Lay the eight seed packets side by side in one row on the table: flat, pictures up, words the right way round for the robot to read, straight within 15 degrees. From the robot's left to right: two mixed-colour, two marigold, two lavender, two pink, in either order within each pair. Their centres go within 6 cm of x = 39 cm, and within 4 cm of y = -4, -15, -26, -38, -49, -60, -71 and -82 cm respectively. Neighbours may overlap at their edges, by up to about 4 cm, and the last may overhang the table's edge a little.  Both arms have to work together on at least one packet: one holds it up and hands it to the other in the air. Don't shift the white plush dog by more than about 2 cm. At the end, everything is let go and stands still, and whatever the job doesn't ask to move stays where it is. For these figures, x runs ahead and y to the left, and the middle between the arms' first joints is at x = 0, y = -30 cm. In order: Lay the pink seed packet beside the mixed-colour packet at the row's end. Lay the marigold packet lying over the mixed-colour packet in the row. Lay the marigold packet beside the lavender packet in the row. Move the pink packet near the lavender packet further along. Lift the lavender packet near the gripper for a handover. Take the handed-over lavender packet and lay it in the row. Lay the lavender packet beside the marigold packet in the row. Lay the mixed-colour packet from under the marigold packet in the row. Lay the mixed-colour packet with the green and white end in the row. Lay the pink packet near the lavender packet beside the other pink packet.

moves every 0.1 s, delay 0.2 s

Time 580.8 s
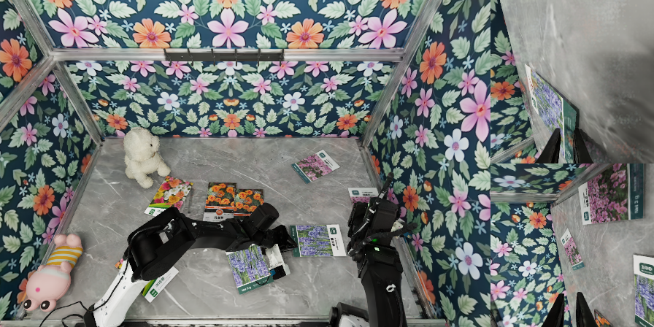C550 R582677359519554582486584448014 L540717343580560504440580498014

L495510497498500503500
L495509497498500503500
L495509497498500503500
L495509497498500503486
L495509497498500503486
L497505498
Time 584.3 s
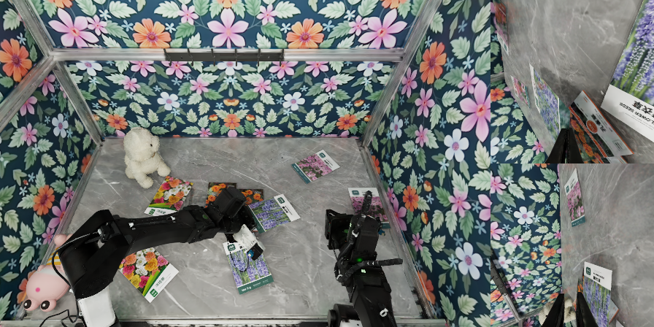C550 R557681355482541589506591459014 L507699353560573533437568462002

R465486500512482502500 L512450516511499486499
R477486502510488502500 L513449516511499486499
R482488502509490502500 L513451515511499486499
R483490502508491502500 L512458514509500488499
R483492500507491502500 L510470512507500491499
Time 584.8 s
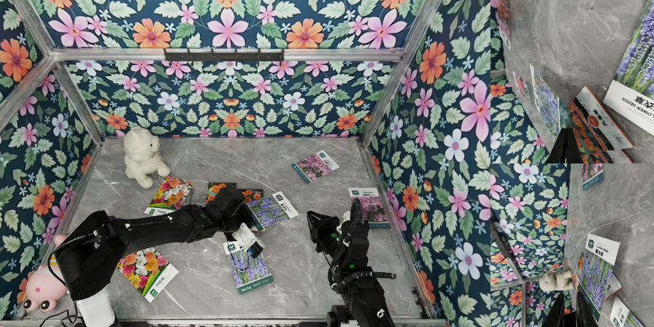C550 R545680355463533587511594469014 L508695354561570536440571463002

R484491500506492502500 L509482509505500494499
R486491500506493502500 L507491504503501496499
R487492501506494502500 L504496501
R488494500505494502500 L502499500
R488494500505494502500 L501501498
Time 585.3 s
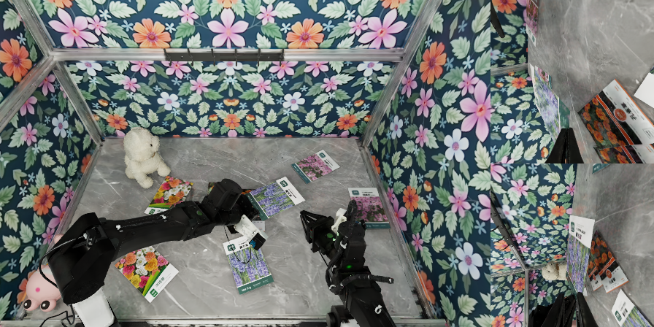C550 R540680354455529584512596474014 L510687358566563541446578468002

R491491501505495501500 L501501498
R493491501504497501500 L500502499
R496492501503498501500 L500502499
R497492501503498501500
R498492501503499501500
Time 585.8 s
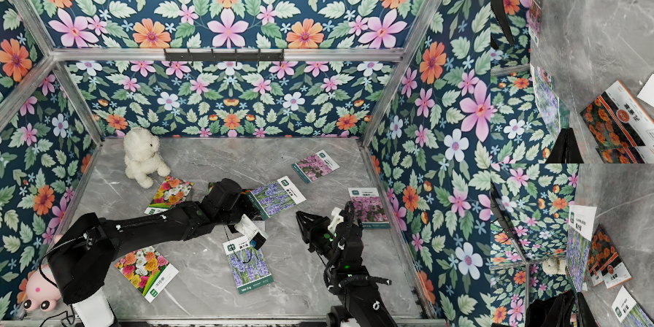C550 R537680354451527583512596476014 L510687358567562540447578468002

R498492501503499501500
R499493501
R499495501
R499496501
R500497501
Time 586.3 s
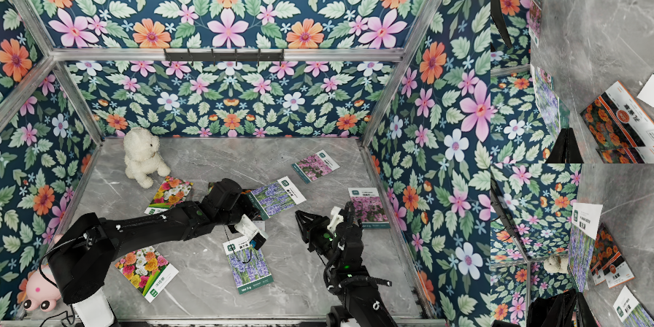C550 R537679354450525583512597478014 L510687358567562540447578468002

hold
hold
hold
R497509505498501503526
R493518509497501505526
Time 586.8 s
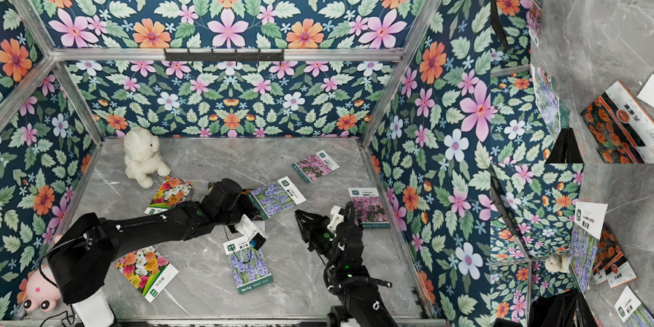C550 R537679354450525583512597479014 L510687358567562540447578468002

R490526512496501507514
R491527512496502507500
R496511511500503506500
R497499513504503505500
R497492514506503503500
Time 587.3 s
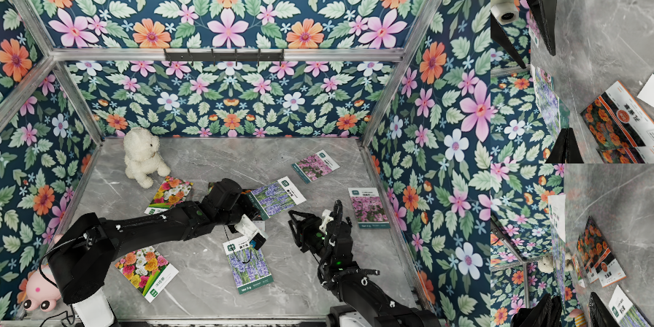C550 R532691357446531578507594467039 L510687358567562540447578468002

R495498513504503502500
R497497510503503501500
R499493511504503501500
R500491512504503501500
R498494513503503500500
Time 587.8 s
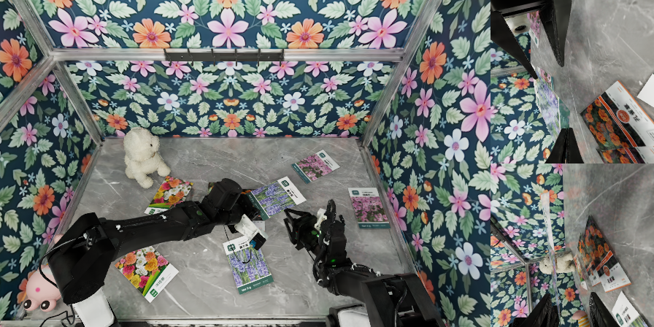C550 R530691361446527580504595470039 L510687358567562540447578468002

R497496513
R497497512
R500497510
R501498507
R502499505
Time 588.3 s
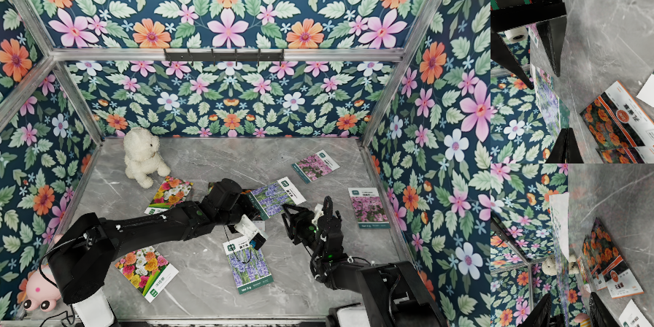C550 R528690364446526580503596472039 L510687358567562540446578468002

R502499504
R502499504
R502499504
R502500503
R501501502
